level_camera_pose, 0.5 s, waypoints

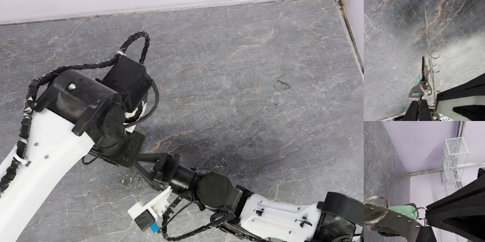R -99 578 115, -91 0 41, 7 -99 16, 2. L -128 562 125, -4 100 -4, 92 2 -40, 2. Camera 741, 0 94 33, 100 0 0
R475644279409500541507401516002 L468640281496600496592502460002

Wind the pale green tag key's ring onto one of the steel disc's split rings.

R476648278409501541506401516000 L469641281497600494592501460000
